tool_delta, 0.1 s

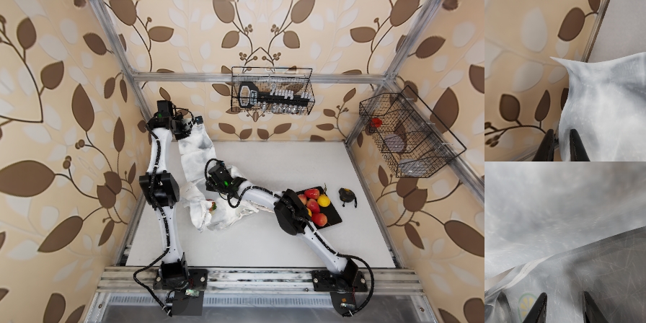R -159 850 536, -55 66 51, 82 54 19, 31. L -257 655 727, 25 68 69, 30 62 -72, 13. Camera 890, 0 78 62, 100 0 0

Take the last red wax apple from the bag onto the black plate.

R506504483492503476499 L519498500501508505487
